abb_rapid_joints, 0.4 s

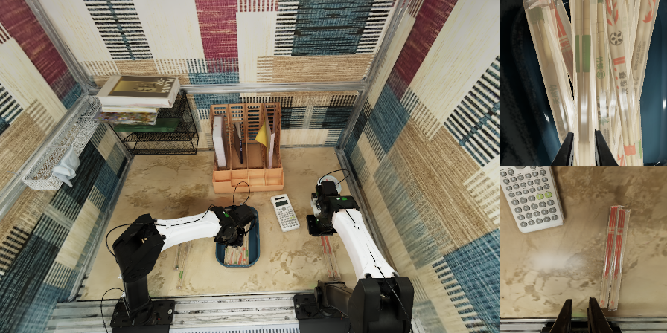R joints 1 70 55 -66 0 0, 219 -304 127, 14 0 -99, 1 -100 0, 18. L joints -56 109 74 -47 -8 -42, 231 11 37, 16 -3 -99, -21 -98 0, 19. Camera -112 -59 915, 63 -1 -77, -3 -100 -1
T_ROB_R: MoveAbsJ [0.6,69.6,55.0,-66.4,0.2,0.0], vmax, fine, tool0;
T_ROB_R: g_MoveTo 17.6;
T_ROB_L: MoveAbsJ [-55.8,109.0,73.6,-46.8,-7.6,-42.5], vmax, fine, tool0;
T_ROB_L: g_MoveTo 18.5;

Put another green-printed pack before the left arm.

T_ROB_R: g_MoveTo 17.7;
T_ROB_L: MoveAbsJ [-55.6,109.6,73.7,-46.5,-7.6,-43.4], vmax, fine, tool0;
T_ROB_L: g_MoveTo 17.9;
